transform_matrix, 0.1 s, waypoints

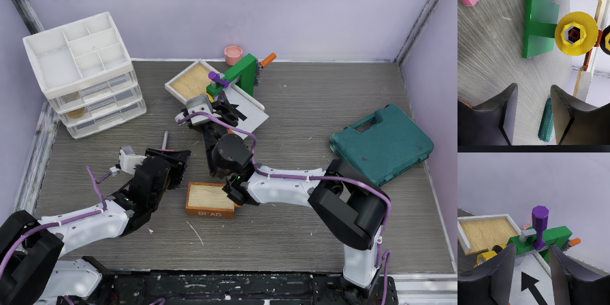R 396 32 270, 96 18 20, 9 -90 42, 36. L 315 114 112, 87 -16 -46, 41 -26 87, 36. Camera -153 4 980, 49 -1 -87, -1 -100 0
right matrix: -0.257 0.086 0.963 0.396 0.391 -0.902 0.184 0.032 0.884 0.423 0.198 0.270; gripper: 0.036
left matrix: 0.258 0.411 0.874 0.315 0.952 -0.264 -0.157 0.114 0.167 0.873 -0.459 0.112; gripper: 0.036

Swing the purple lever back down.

right matrix: -0.257 0.073 0.964 0.405 0.395 -0.902 0.174 0.032 0.882 0.425 0.202 0.277
left matrix: 0.250 0.409 0.878 0.319 0.948 -0.286 -0.138 0.120 0.194 0.867 -0.459 0.112
